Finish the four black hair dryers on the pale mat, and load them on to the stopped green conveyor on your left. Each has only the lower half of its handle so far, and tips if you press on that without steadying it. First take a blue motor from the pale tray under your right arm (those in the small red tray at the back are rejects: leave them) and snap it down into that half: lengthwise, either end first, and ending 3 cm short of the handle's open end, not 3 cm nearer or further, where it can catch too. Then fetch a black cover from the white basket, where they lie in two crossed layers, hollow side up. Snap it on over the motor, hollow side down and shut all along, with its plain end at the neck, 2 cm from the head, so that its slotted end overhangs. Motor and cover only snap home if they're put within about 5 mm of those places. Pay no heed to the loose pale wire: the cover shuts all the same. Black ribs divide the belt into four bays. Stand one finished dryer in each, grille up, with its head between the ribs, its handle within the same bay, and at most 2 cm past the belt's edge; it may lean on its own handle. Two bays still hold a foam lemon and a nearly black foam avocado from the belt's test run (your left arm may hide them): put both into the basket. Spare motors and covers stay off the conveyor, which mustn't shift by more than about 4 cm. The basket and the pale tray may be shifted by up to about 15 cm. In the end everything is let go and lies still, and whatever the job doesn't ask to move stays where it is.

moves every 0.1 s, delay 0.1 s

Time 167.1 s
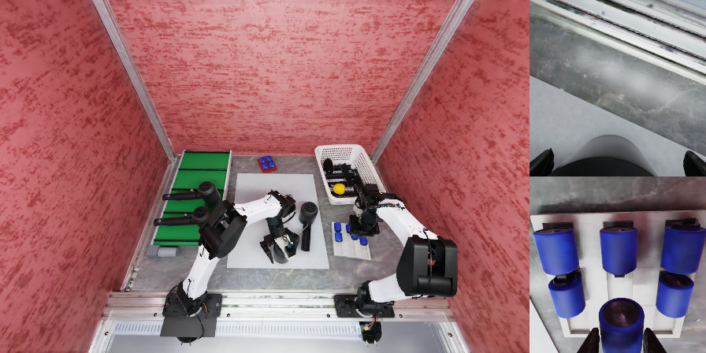C551 R597706341502600501599498489028 L523709319524577440408498460090

L502498501
L502498501
L502498501
L502499502
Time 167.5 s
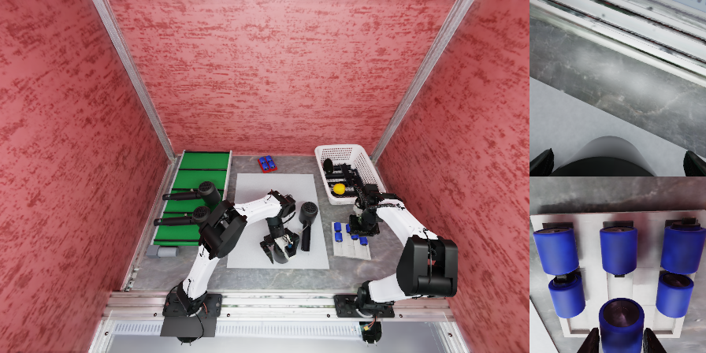C551 R597706341502600501599498489028 L524709319524576440408498460090

L502499501
L502499502
hold
hold
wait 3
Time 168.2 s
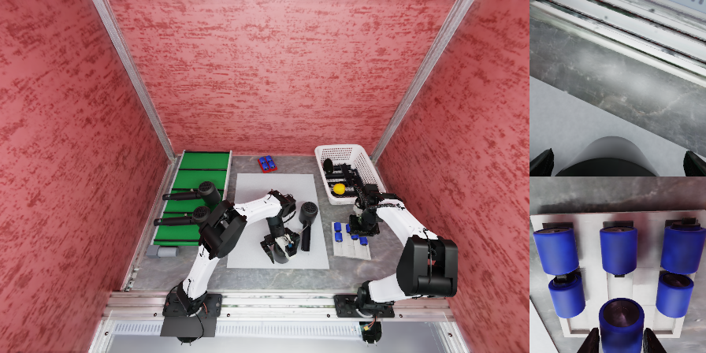C551 R597706341502600501599498489028 L524708319525576440408498460090

R499489497498501500490 L505493507501489500500
R499479493496502500490 L510484513502477499500
R485465501496502500490 L511479515502465499500
R472455512498501499490 L511475515503458498500
R452453519499499499490 L511477517504455497500
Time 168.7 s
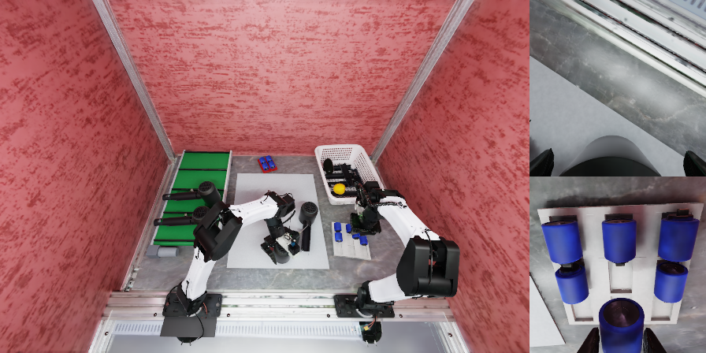C551 R595700341502600500599498489028 L525706320533577446418496443090

R440459519497498499490 L513483520504453497500
R433470515495498499490 L512488521503452498500
R431475513495498498490 L511491524503450498500
R428484510496497498490 L510492525504448498500
